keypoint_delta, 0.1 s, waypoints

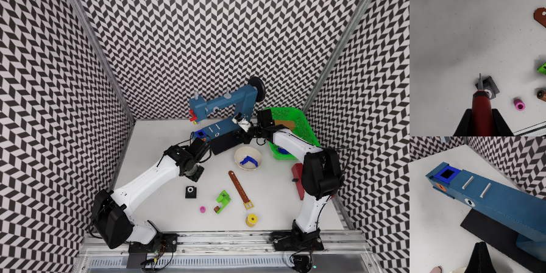R 148 708 586, -69 59 41, 52 0 86, 0. L -68 708 368, 3 95 32, 85 15 -50, 22. Camera 884, -1 78 63, 100 2 0

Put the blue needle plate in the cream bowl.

R501500500498499500497500500 L492497504475506461514516443
